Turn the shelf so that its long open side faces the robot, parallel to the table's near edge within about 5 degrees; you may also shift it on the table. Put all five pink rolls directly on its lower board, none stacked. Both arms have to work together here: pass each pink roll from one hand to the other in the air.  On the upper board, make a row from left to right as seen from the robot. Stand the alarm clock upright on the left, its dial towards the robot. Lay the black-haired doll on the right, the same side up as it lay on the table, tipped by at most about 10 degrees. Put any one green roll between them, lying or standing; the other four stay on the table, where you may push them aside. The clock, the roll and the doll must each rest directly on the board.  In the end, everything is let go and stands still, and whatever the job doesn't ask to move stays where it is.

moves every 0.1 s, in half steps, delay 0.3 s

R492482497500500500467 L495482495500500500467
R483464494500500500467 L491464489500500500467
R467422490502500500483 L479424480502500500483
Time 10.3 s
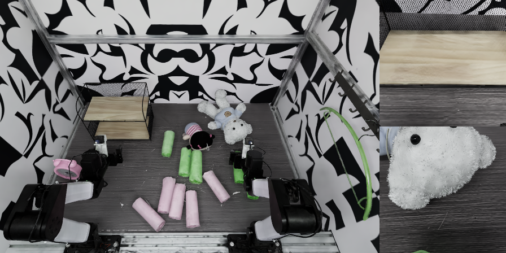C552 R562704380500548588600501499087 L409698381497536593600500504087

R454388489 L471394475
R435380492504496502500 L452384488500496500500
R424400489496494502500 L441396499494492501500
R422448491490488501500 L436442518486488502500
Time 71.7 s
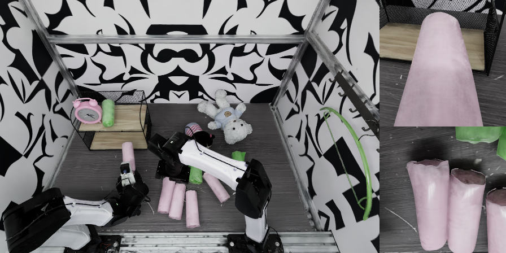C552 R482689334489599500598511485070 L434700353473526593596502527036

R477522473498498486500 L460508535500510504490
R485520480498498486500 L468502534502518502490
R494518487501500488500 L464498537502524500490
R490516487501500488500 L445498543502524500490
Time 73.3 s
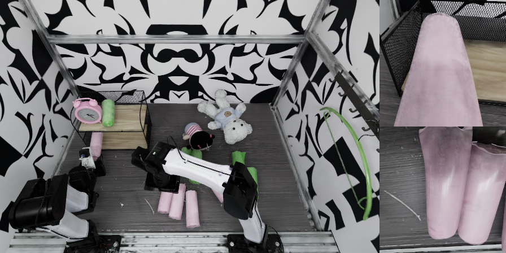C552 R475692326496600498599504489070 L393702370485527595599500516036

R502508500 L501496494504514500490
R500508500 L500496496504512502490
R500508500 L498496496504510502490
R500508500 L496492498504510502490
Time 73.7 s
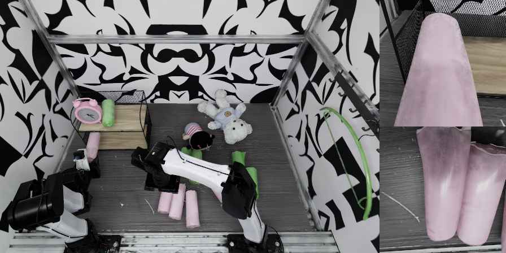C552 R475692326497600498599503489070 L389703369490527596599500511036

R500508500 L496488500504510502490
R500508500 L500488502504508502490
R500506498 L506492501504508502490
R500504498 L510496501502508502490
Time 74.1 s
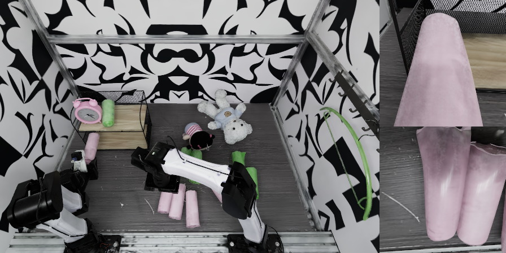C552 R475692326497600498599503489070 L387704368492528596600499509036

L508496499502506502490
L506494499
L506494499
L506494499
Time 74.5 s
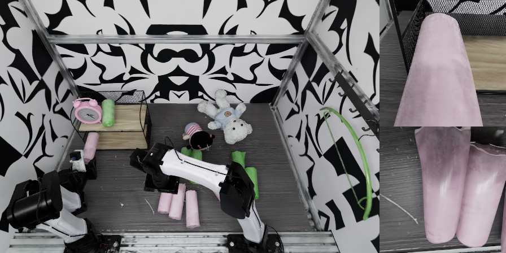C552 R475693326499600498599501489070 L387703368494527596600500507036

L506494499
L506494499
L504494500
L504494500
L504494500
L502494500
L502494500
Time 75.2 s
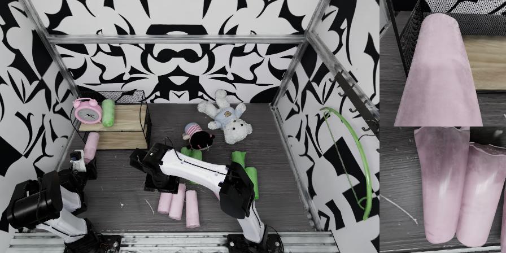C552 R475693326499600499599501489070 L387703368494527596600500506036

L502494500
L502494500
L502494500
L502496500
L502496500
L502496500
L502496500
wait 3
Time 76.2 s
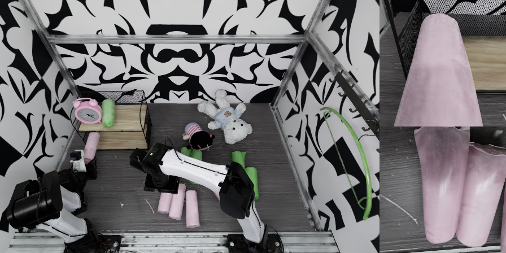C552 R475693326499600499599501489070 L387703368495526596600500505036

R499518512500502500491 L500502518
R499536524500502500491 L500506536
R497558539500504500495 L496514563
R498576549 L492516582
R502576552 L489516578
R501574544500502502500 L485516578502494498490
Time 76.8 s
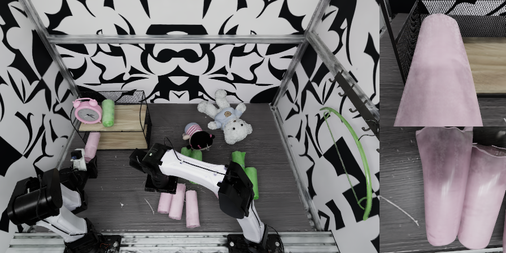C552 R474695327499600499599501488061 L388703371496526596600500504036

R498568534 L485522578500494498490
R497548523 L487520556500494496490
R498550516 L487522542498494496490
R499556512 L488528532496494497490
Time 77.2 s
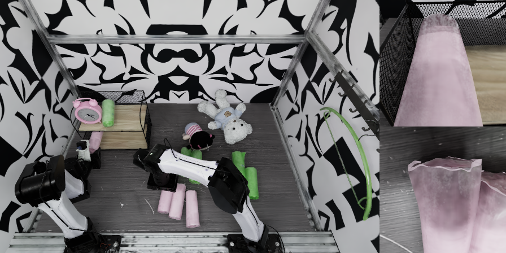C552 R474706333501600498599499485061 L388706384498525597600502501036

R503564510 L484534536496494497490
R503568510 L484538538496494497490
R501550512500498504460 L489530524498494496518
R499528512500500504460 L493520511498494496518
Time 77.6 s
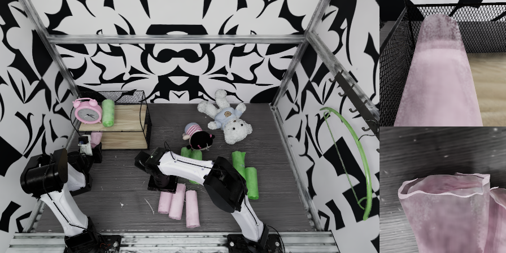C552 R474713333500600498599500486061 L386708392498524597600502502036

R499514512500500504460 L497510504500496496517
R505514509500500502460 L494510503498494496500
R505514509500500502460 L494516501496494497500
R505514507500500502460 L494516501496494497500
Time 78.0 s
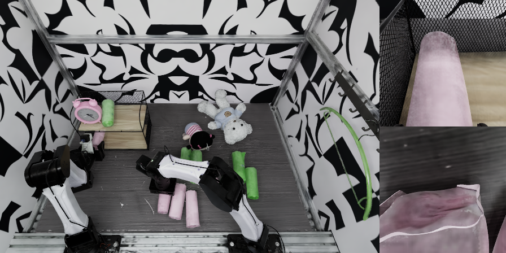C552 R474718334500600498599500486046 L385710395498524597600502502053

R507514507 L492516501496494497500
R507514507 L492516501496494497500
R507514507 L494508481496494497500
R507514507 L495500462496494497500
R507500507 L498488436493494495500
R507486505 L496474420496494497500
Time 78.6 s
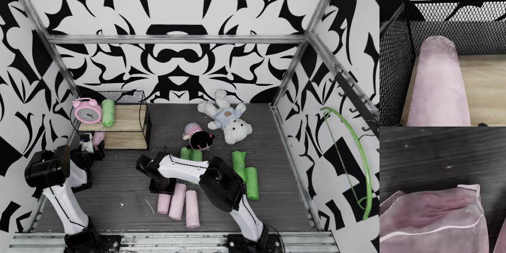C552 R474718334500600498599500486046 L385710396498523597600502501054

R507474505 L498466418498496496500
R503446506 L526482428494498497533
R503418506 L553500435489500495533
R500396504 L569510441487500493517
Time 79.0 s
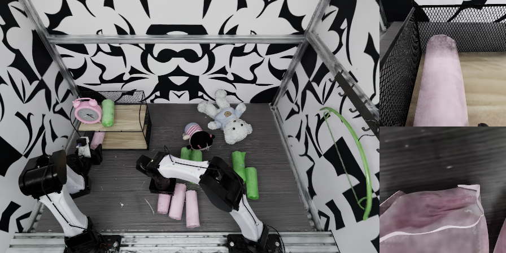C552 R474718334500600498599500486046 L385705386495522597600502504054

R508388513501502506490 L574516449487498493500
R517388520501506510490 L569516453487494493500
R524386529501510512490 L567518458485490494500
R521406522501508512490 L538524467485486494500
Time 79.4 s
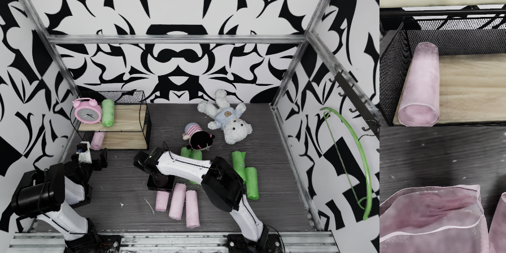C552 R472711335499600498599500486046 L394699377499520598600503501086

R518418532504510518490 L534528466485484496500
R517432542505512524490 L534534462481482496500
R517434558506516530490 L555532453481486496500
R512442549505512526490 L532526464485486496500
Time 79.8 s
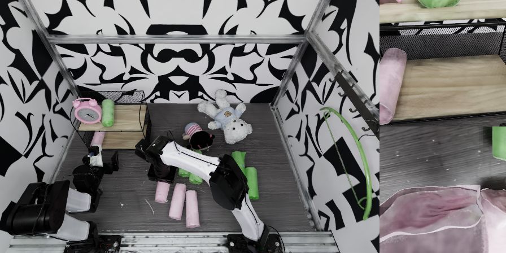C552 R474700340497600500598503481046 L408695373502518598600502497086

R508454553507510525490 L522532463484482498500
R507464556507508525490 L525540459480480500500
R506468568508508529490 L548532448480484500500
R505468556507506525490 L523530459484482502500
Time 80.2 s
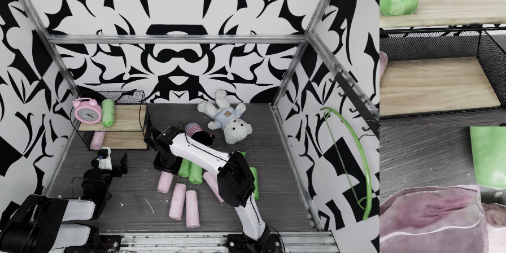C552 R478696348490599502595510471046 L419693368504517598600501496086

R504472548507504521490 L509534455482478504500
R496476537506500519490 L508538449481478506500
R494482535506498517490 L531526436483482506500
R493482527506496515490 L508526453485482506500
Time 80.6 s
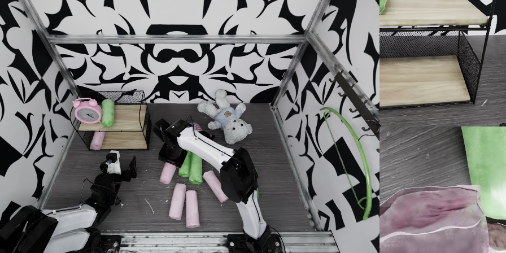C552 R481696358483598505592517465046 L430691363505518598600498495086

R496484521506498513490 L498526454485478510500
R493484513503496510490 L498518448487476510500
R493484505503496510490 L520504433489482509500
R493484505501496508490 L502504451491480509500
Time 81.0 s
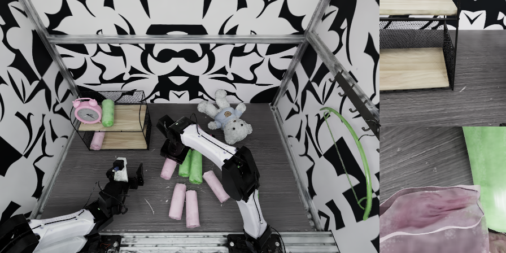C552 R481695362479598506591522465046 L438691354506520598600497495086

R493484505503496508490 L490508453492478513500
R493484505503496508490 L492512447494478517500
R495484505503498508490 L510504432496484517500
R495484505503498508490 L496500452498482516500
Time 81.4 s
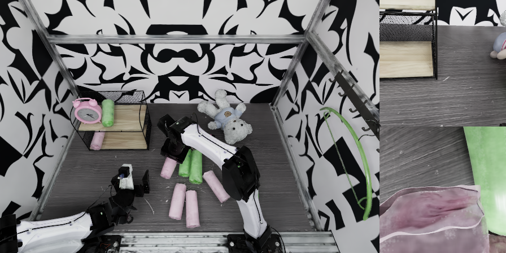C552 R481695362478597506591522465046 L446689346506523597600495495086

R495484505503498508490 L495502462503488522500
R495484505503498508490 L502508466506496530500
R495484505503498508490 L520504461508504529500
R495484505503498508490 L531500474510512531500
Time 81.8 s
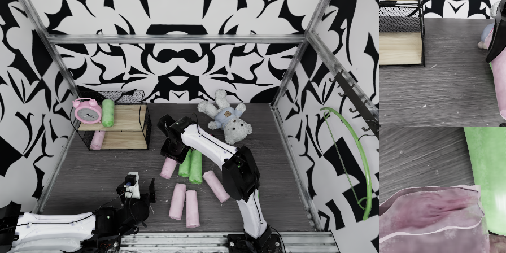C552 R481695362478597506591522465046 L453688337507526596600495494086

R497486504503498506490 L527498489512516533500
R498486502 L520500498512514531500
R498486502 L520508500510516531500
R498488502 L520514500508516531500
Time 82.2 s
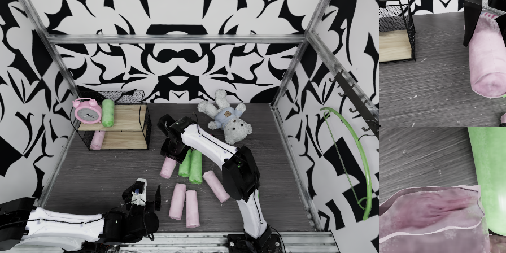C552 R480695362477597506591524465045 L460689331512526596599504487086

R500488502 L518518500506518532500
R500488502 L516518498503516528500
R500488502 L512518499503512526500
R500488502 L502520500503506522500
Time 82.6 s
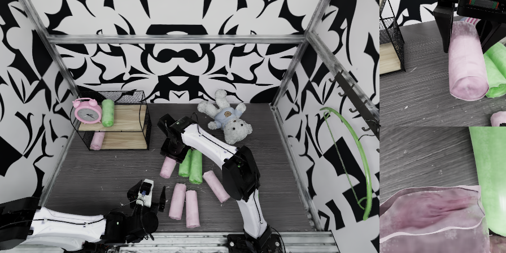C552 R480695362477597506591524466045 L465687331519523596597512478086

R500488502 L500522502503506522500
R500488502 L500522502503506522500
R500488500 L500524502503508524500
R500488500 L498524500501506522500
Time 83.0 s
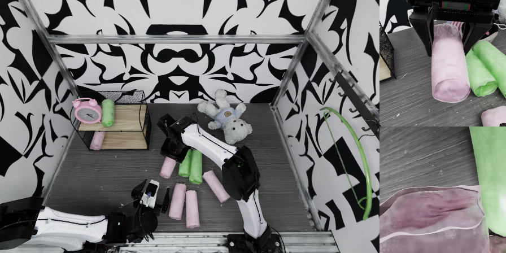C552 R480695363477597507591524466045 L469687330525522594594517471086

R498490500 L492524501500502520500
R500492500 L488524501500500516500
R498494500 L486522502500498516500
R500494500 L484522502500498514500
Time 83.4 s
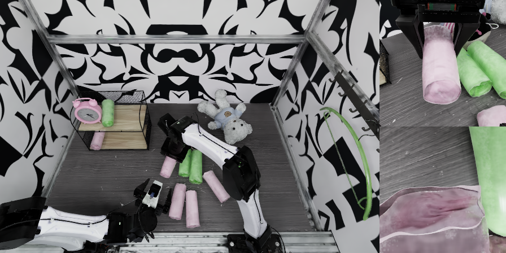C552 R480694363476597507591525466045 L471687330528522593592521467086

R500494500 L482524502500496514500
R500494500 L482524502500496514500
R500494500 L482524502500496514500
R500494498 L482524502500496514500
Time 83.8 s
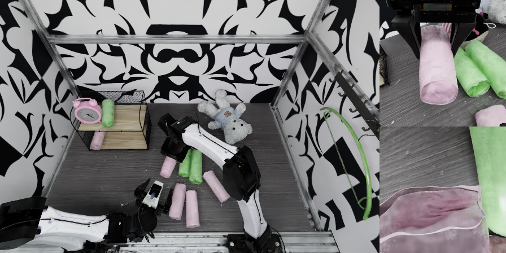C552 R480694363476597507591525466045 L472687330529522593592521466086

R500494498 L482524502500496516500
R500496498 L482524502500496516500
L482524502500496516500
L482524502500496516500
L482524502500496514500
L482524502500496514500
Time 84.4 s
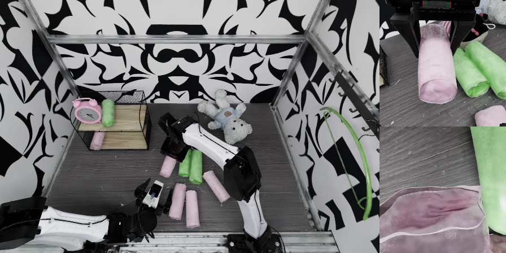C552 R480693363476597508591526466045 L472687330529522593592521466086

L484518502499496512500
L486512502501496510500
L488510501501496508500
L488510501501496508500
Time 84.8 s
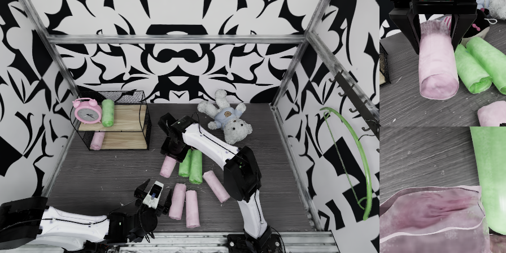C552 R480693363476597508591525466045 L471688330528523593591523466086

L488510501501496506500
L488510501501496506500
L488510501501496506500
L488508501501496506500
L488508501501496506500
L490508501501496506500
L490506501501496506500
L490506501501496506500
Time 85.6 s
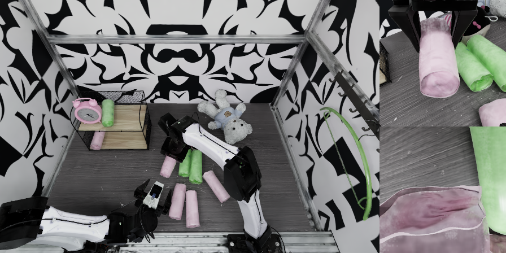C552 R480693363476597508591525466045 L471689330528524593591525466086

L490504501
L492504503
L492502503
L492502503
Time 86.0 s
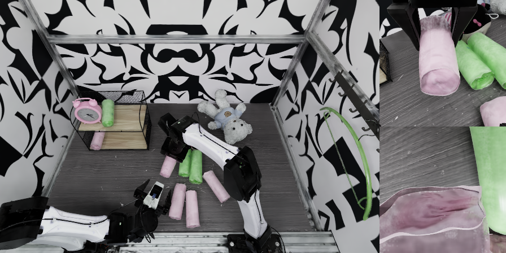C552 R480693363476597508591525466045 L471690330528524593591526466086

L492502503
L492502503
L498502516
L504502532
L517502554
L532498565
L547490573501506494500
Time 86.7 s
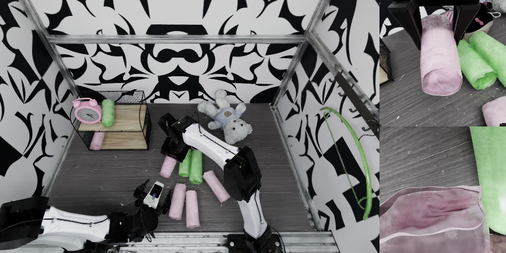C552 R480693363476597508591525466045 L470690332526524593591527468086

L559480573503510490500
L560472563505512487500
L555472554505512489500
L544474531505510489460
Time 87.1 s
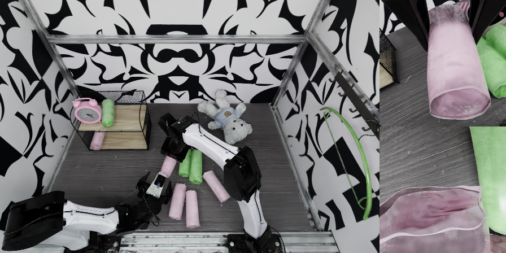C552 R480693363476597508591525466045 L470694343520527594591531472086

L534478514503508492460
L525482503503506494460
L519480504503504494460
L517480504503504494460
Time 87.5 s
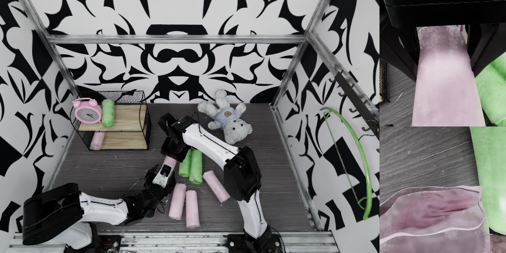C552 R480693363475597508590526466045 L475693351523526594591529469057

L517482504503504494461
L517482504503504494461
L517482504503504494461
L517482504503504494490
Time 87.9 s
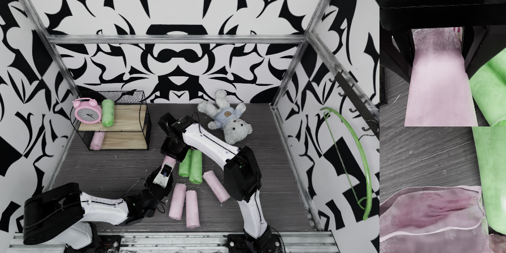C552 R480693363475597508590526466045 L476693351524526594590529469039

L517482504503504494490
L516482502503502494490
L514482502503502494490
R500502500498500500532 L512482503501502494490
R498504500498500500532 L512484503501502494490
R498504500498500500527 L510484503501500494490
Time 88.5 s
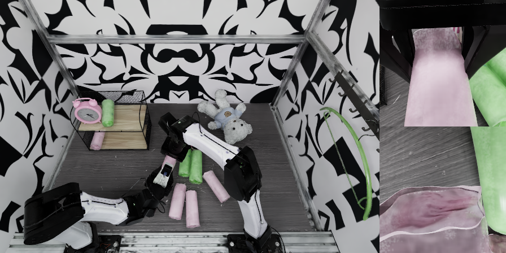C552 R480693363475597508590526466045 L476693351524526594590529468039

R500504500 L502486504503498496490
L500492502
L498492500
R498504502 L498494500
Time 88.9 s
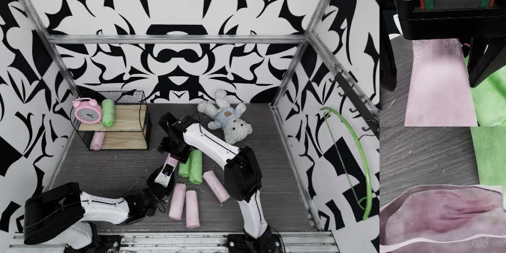C552 R480693363475596507590526466075 L478692351527526593590528466039

R498504502 L498496500
R502484500 L498496500
R508466499 L498496500
R522442497 L498496500
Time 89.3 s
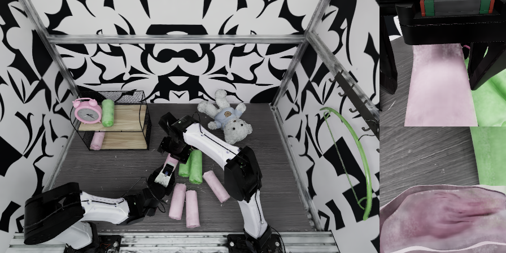C552 R480693363475597507590526466075 L478691351527525593590528466039

R536422496 L498496500
R542426495 L498496500
R564448494 L488498499500492496490
R578474493 L480500498499488494490
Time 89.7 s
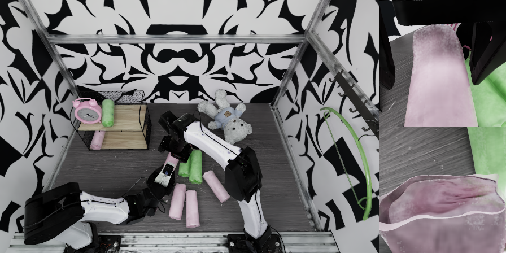C552 R481689362475597506590525465075 L478691351527525593590528466039

R585498490 L472502499499486494490
R573516469497492492495 L451508496499478490490
R550526450499486490495 L432514490499470488490
R530526450501484490500 L428516489499470488490
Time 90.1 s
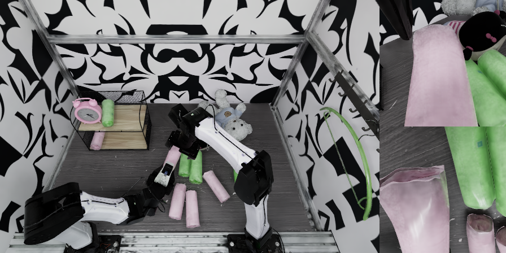C552 R491680361474596508589527464075 L478691351525524594591527469040

R499524444501484490500 L426514487500466486490
R473522443503484488500 L422512487500464484490
R462526438502484486500 L420516486498464486490
R464528434502488484500 L414518486498462486490
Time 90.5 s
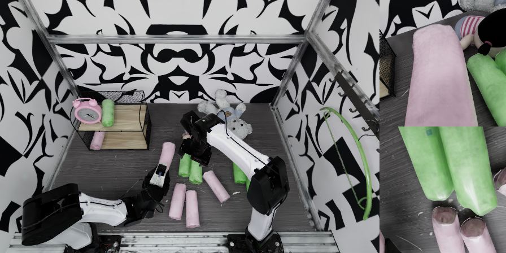C552 R501683353479598503592521465071 L471693351516523596595522479040

R468528435502492484500 L412520484499462488490
R470526437502494484500 L412522484499462490490
R468524435502494482500 L402526488497460490490
R470528433500494482500 L392526493497458490490
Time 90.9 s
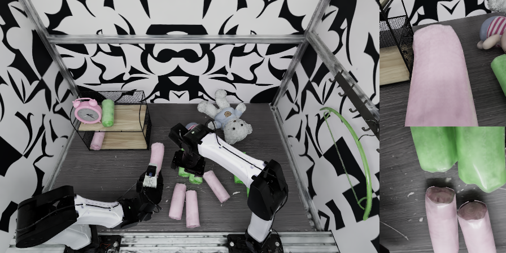C552 R495687341485599500596515476071 L462693350503523597599512494040

R475530443500496482500 L394526493497462492490
R487532457498500480500 L392526509498468496490
R494534470498502480500 L394526521498476500490
R497534478498502482500 L397524533498480500490
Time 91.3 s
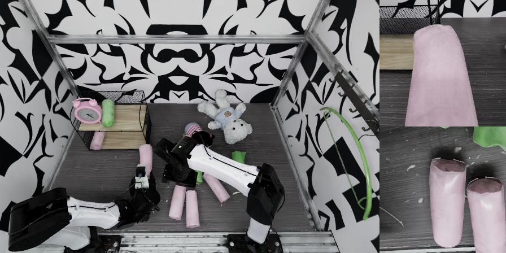C552 R488688329489599500598511483071 L452695349490524596599503510040

R496526486500500486500 L438514524498492500490
R499522494501500488500 L457506531
R504520500501502488500 L457508541500508502490
R504520503501502488500 L438514550498508504490
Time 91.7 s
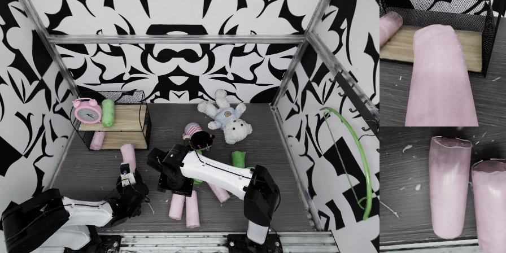C552 R486691323493600498599506484071 L435699353474525593596501527040

R504518503501500488500 L460514535497510504490
R502518504501500490500 L472504536500520502490
R502518504501500490500 L468500538502526500490
R500516504501500492500 L445508543498524502490
